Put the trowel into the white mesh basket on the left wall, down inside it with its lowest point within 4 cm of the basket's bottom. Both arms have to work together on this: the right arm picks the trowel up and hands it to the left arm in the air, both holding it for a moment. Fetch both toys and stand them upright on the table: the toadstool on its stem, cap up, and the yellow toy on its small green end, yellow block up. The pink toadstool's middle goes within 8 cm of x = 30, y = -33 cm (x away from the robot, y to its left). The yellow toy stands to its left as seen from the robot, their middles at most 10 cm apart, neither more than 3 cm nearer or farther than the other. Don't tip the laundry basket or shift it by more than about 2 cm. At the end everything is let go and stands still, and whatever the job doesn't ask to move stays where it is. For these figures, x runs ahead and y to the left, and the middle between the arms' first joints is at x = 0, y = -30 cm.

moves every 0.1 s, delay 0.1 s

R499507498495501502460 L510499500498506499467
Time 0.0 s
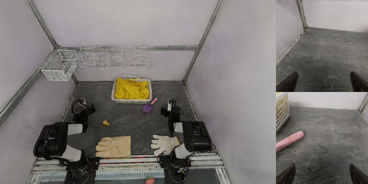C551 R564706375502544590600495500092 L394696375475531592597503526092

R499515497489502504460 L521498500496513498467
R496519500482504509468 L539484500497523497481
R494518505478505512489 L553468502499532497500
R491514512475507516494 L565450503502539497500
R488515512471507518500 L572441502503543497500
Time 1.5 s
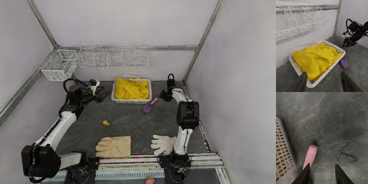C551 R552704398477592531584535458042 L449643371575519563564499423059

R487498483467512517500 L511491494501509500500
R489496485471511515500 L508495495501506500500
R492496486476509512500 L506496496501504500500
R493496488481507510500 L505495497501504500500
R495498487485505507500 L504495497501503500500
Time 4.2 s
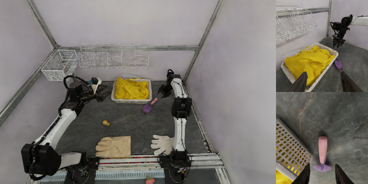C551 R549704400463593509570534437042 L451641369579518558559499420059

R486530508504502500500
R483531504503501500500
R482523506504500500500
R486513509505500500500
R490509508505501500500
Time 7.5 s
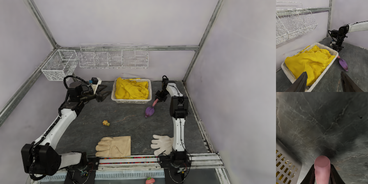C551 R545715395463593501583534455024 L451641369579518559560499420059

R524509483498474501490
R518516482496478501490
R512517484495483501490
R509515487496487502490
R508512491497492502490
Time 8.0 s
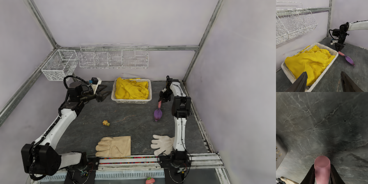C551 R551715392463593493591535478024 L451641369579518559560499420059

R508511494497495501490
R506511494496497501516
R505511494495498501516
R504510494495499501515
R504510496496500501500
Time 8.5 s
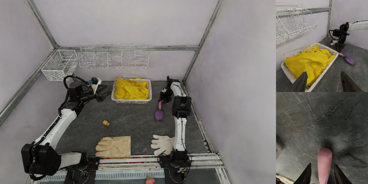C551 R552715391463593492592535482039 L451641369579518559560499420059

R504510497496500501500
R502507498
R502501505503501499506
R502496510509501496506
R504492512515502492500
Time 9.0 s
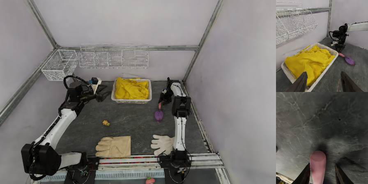C551 R553718390463592490592535481044 L451641369579518559560499420059

R505487513520503488500
R506484510524505483500
R504480509528506480500
R500479507531506478500
R499478508533506478500
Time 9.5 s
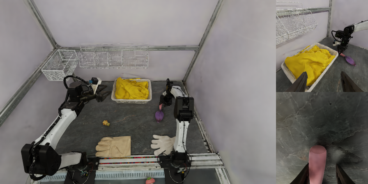C551 R554719384479598505596521484045 L451641369579518559560499420059

R499484507532506479500
R500490505529506481500
R500493505525506485500
R500493506521505488500
R500491508518504492500
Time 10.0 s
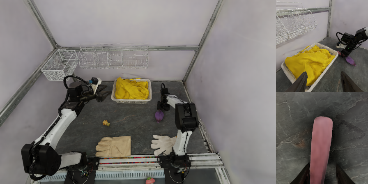C551 R552720377501596527599503486045 L451641369579518559560499420059

R499492505514504494500
R499493504511503496500
R498494502509503497500
R498494502507503498500
R498494502506502499500
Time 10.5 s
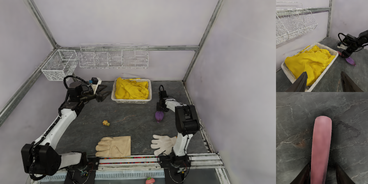C551 R552720377506594533599499485045 L451641369579518559560499420059

R498494502505502499500
R498494503505502500500
R498494502505502500500
R498494502505502500500
R499494503505501500500
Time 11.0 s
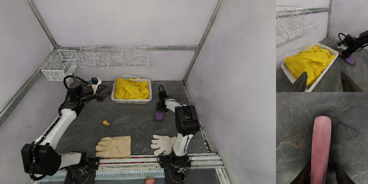C551 R552720377506594535599499484045 L451641369579518559560499420059

R499494503503501500500
R499494503
R500494503
R500495503
R501495503
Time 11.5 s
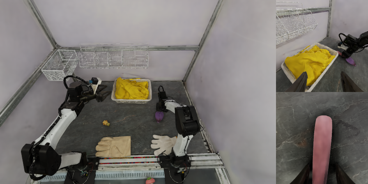C551 R551720377507593536599499484045 L451641369579518559560499420059

R501497503
R501498502
R500498502
R500498502
R500498502
R500498502
R500498502
R500498502
R500498502
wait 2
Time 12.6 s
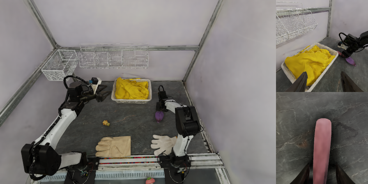C551 R551719378507593537599499483045 L451641369579518559560499420059

hold
hold
R500501500500500500460
R501500500500500500460
R500501500500500500476
R500501500500499500480
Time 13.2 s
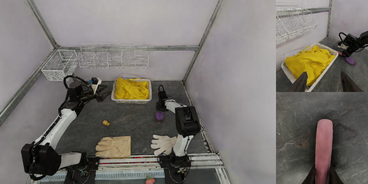C551 R551719378507593537599499483021 L451641369579518559560499420059

R500501500500499500480
R500501500500500500480
R500494493498500500490
R501488486495500499490
R499471486496498499490
R497456489498496499490
R488441497502488499490
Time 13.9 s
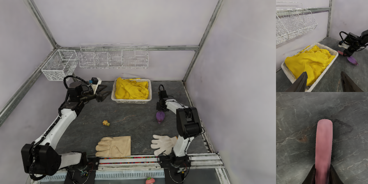C551 R552712376507593535599499484021 L451641369579518559560499420059

R479435500504480499490
R467432503506470498490
R459432505508464498490
R452434507510458498490
R449435509513455498490
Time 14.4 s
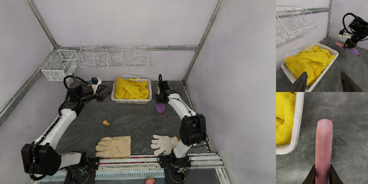C551 R539680382493586551598496520021 L451641369579518559560499420059

R447441510515454497490
R445446509517453497490
R444456508518452497490
R443465508518452496490
R443476509518452496490
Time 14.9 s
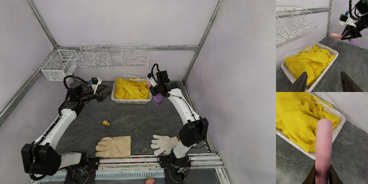C551 R523658386469574560577483561021 L451641369579518559560499420059

R441484510519452496490
R441490509520453497490
R441490507522453497490
R441491506524453498490
R442492505525452499490
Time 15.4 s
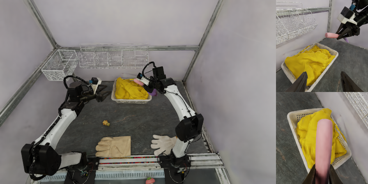C551 R503652389440563550530460586021 L451641369579518559560499420059

R444497502525453500490
R445501500524453500490
R449503498523456500490
R452503497521459501490
R460504494517465501490
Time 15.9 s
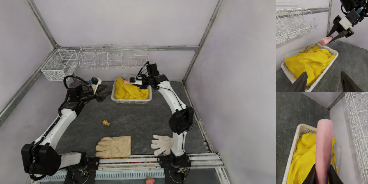C551 R488650392423553534491437577021 L451641369579518559560499420059

R466504494514470501490
R475504494509478501490
R481504494506484502490
R487508494501489502490
R489510494498492502490
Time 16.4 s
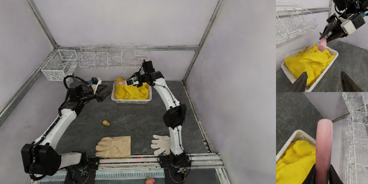C551 R481648392416549525475425562021 L451641369579518559560499420059

R490511496497493502490
R490511497497494502490
R491512497496494502490
R491512497496495502490
R492511497496496501490
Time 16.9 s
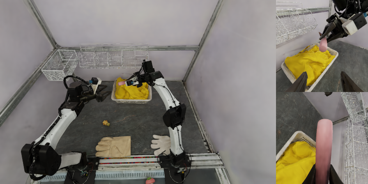C551 R480649392415548522474425561021 L451641369579518559560499420059

R495507498497497501490
R498503498
hold
R501497500
R501498501
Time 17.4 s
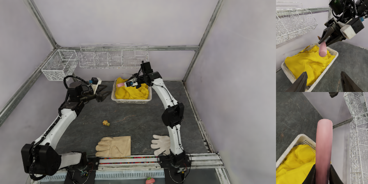C551 R478651391414548518472427563021 L451641369579518559560499420059

R502498501
R502498501
R501498501
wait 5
L504501507500499500490
L508503515500498501490
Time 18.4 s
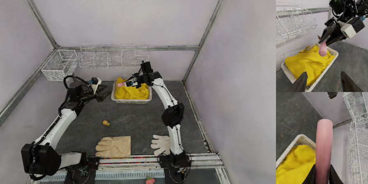C551 R478650391414548518473427562021 L451642369579518559560499420055

L523505527500499501494
L535502535
L539496533504500500500
L536492528505500499500
L525487519505499498500
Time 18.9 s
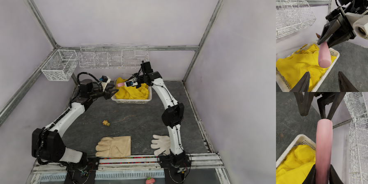C551 R478650391414548518473427562021 L465649380580523555557497418050

L517484514506499498500
L509484509505499498500
L504485506505499498500
L502487505504499498500
L502488504503500498500
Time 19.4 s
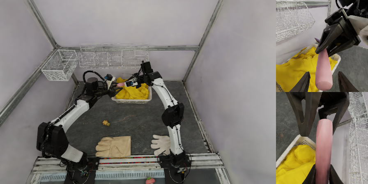C551 R478650391414548518473427562021 L468648382580521556558498418050

L502489504503500499500
L502489503503500499500
L502491503503500499500
L502495501
L501498501
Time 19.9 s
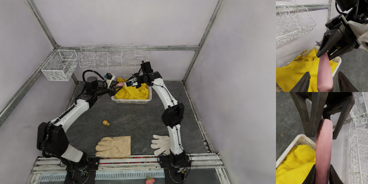C551 R478650391414548518473427562021 L468645382580519557558500418050

hold
hold
hold
hold
L500500500500500500460
L500500500500500500460
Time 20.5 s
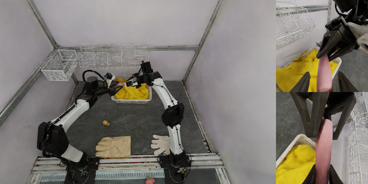C551 R478650391414548519473427562020 L469645383580519556557500418028

L500500500500500500468
L500500500500499500476
L500500500500499500476
L500500500500500500476
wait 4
R500500500501500500530
R500500500501500500530
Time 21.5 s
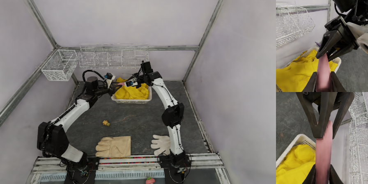C551 R478650391414548519473427562024 L469645383580519556557500418024

R500500500501500500525
hold
hold
hold
R507499494499499499500
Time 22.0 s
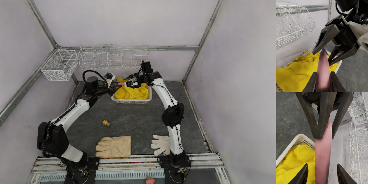C551 R478650391414547519473426562049 L469645383580519557558500419024

R514496488497498499500
R528485485497499499500 L494497498499498500490
R542474483498501499500 L487494497498496501490
R541472476495507500530 L471485495497491501490
R533473467492513500530 L457473492497487501490
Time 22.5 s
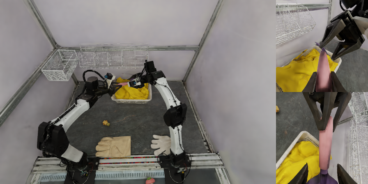C551 R489647390416550521474428564063 L468647382579522557559497419024

R514493448482518498516 L439455490500481500490
R500510439475522495500 L430444489502479500490
R493527433469525493500 L428442489503478500490
R493535432467528491500 L428447490501478500490
R499538432467532489500 L427456491499478500490
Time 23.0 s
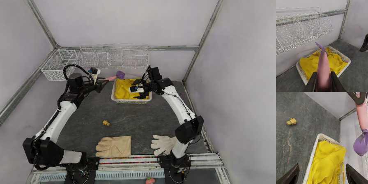C551 R490650362425562522485451586079 L442628381562520576577499437024

R504535432468534488500 L426461492498477499490
R509533432470535487500 L424465492499476499490
R513534432471536485500 L423466491500476499490
R517535433473535484500 L421468492501475500490
R519535434474535483500 L419469494502475500490
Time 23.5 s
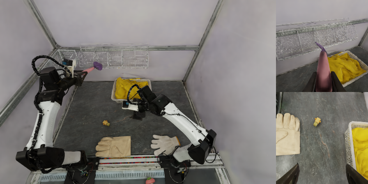C551 R489661330443580519509484598079 L411613381535518592593499464024

R522534438476535483500 L417478497501474500490
R524532440479535483500 L415488502500474499490
R526531443481534484500 L419498504498475498490
R527529445483534484500 L424499503498477498490
R528527447485534484500 L438496500499481499490
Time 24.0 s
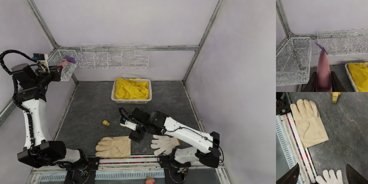C551 R494671303464593511538504592079 L378606381504516599600500496024

R527526449486533485500 L449491498501484500490
R529526451487533485500 L465491496501488500490
R530525452488533485500 L476491496501491501490
R530525453490533485500 L485495496501494500490
R530524453491533485500 L490497496500496500490
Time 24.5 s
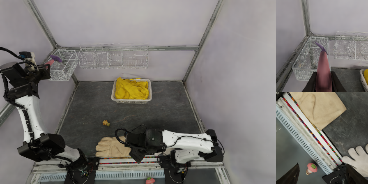C551 R501680280482598502565511575079 L365603381491515598600500510024

R531525455491533485500 L492499496
R532525455492534486500 L493499497
R531525458493531486500 L493498497
R530523461494528487500 L493498497
R525519470496524490500 L494498497
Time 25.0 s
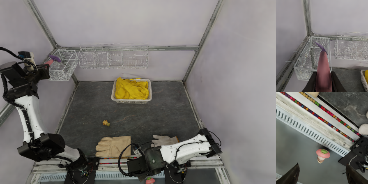C551 R512691259498600495587504549079 L364603381489516598599500511024

R521517476497520491500 L496499498
R516512485499514493500
R513508491500510495500
R509505496501506496500
R508504500501504496500
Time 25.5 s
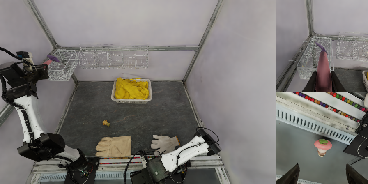C551 R516694253501600492593502536079 L363603380488516598599500512024

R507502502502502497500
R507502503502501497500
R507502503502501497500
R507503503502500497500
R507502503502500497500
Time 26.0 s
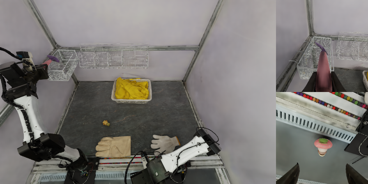C551 R516695253502600492594501535079 L363603380488516598599500512024

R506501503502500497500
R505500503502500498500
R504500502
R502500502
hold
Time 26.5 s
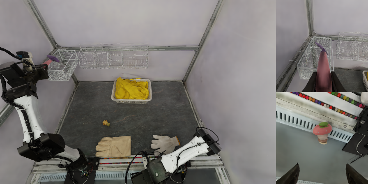C551 R518695253504600493594499535079 L363603380488516598599500512024

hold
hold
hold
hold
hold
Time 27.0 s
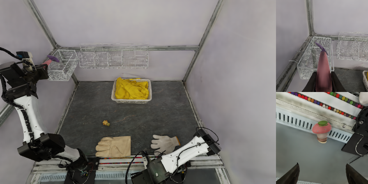C551 R518695254504600494594499535079 L363603380488516598599500513024

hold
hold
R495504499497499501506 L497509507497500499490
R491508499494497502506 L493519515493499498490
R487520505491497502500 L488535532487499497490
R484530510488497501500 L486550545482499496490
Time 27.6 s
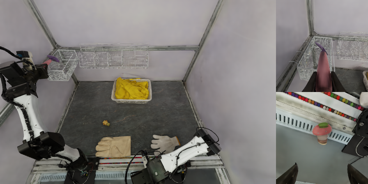C551 R517697256504600492594499535084 L361605384487519597599499513024

R484538511485499500500 L488553553480500497490
R484542509482499499500 L493552554480501498490
R489540502482498498500 L498538543484501500490
R492535498483497498500 L501526532488501501490
R494525493486496500500 L504518519491501502490
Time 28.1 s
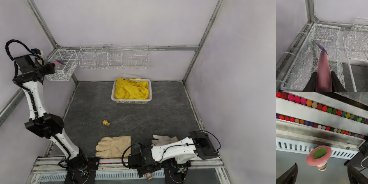C551 R516713263512597478596495529084 L355621405488537592599497514024

R494519493488497501500 L506513514494501502490
R495513494490498502500 L508513509495502502490
R496510495492499501500 L507512507495502502490
R497506494494499501500 L506510506496502502490
R497504494495499501500 L505508505497502502490
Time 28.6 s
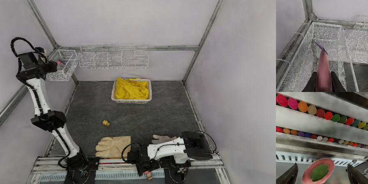C551 R516718263513595471595496531084 L355621408487539591599499514024

R498502494495499501500 L506510504497502501490
R498502495496499501500 L506510504497502501490
R499502495496499500500 L506509504497502501490
R499502495496499500500 L506509504497502501490
R499502496497500500500 L505509504497502501490
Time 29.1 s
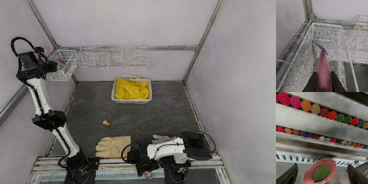C551 R515718262513594470595497532084 L356622409488540591599499513024

R499502497 L503507503
L501505502
L500505501
L500505500
L500505499
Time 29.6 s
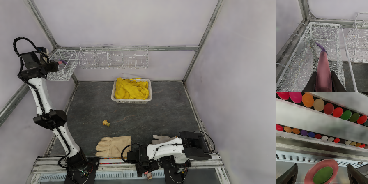C551 R515718262512594468595499532084 L356622410488540591599501512024

L500505499
L501504498
L501504498
L501504498
L501504497
L501504498
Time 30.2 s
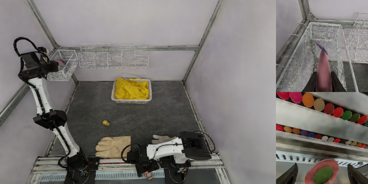C551 R515718262512594468595499532084 L356622410488540591599501512024

L501503497
L501502497
L501502498
L501502498
L501501498
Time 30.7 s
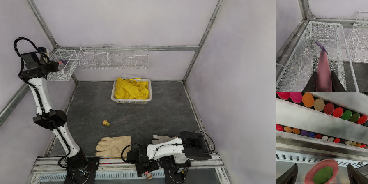C551 R515718262512594468595499532084 L357623409489541590599501512024

hold
hold
L499501502
L498501503
L498501503
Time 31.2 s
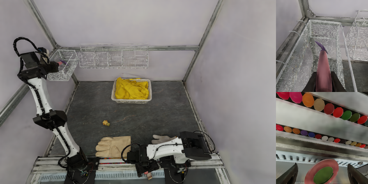C551 R515718262512594468595499532084 L357623409489542590599500512024

R500500500500500500460 L498501503501500500520
R500500500500500500460 L499501503501500500520
R500500500500500500460 L499500503501500500518
R500500500500500500460 L499495502
R500500500500500500460 L499495501
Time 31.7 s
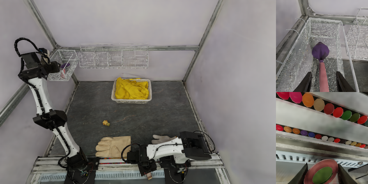C551 R515718262512594468595498532049 L357624409489543590599500512042

R500500500500500500460 L499495501
R506492503504501498490 L501488495503500501500
R512484507508502496490 L504481489505500502500
R502468512515498503490 L510477472503501501500
R487454515520494512490 L517473454501502500500
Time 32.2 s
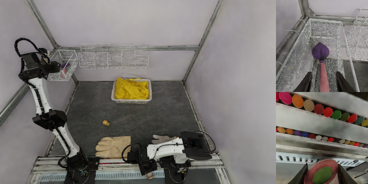C551 R517716263515595472595494530049 L357624408489542590599501512042

R465454535524490524490 L529473438497505499500
R453462555526489529490 L536474428495508500500
R451472574530489530490 L540488435493502496528
R446474583533488533490 L542507444490495491528
R444471587536486535490 L547535460484489485515
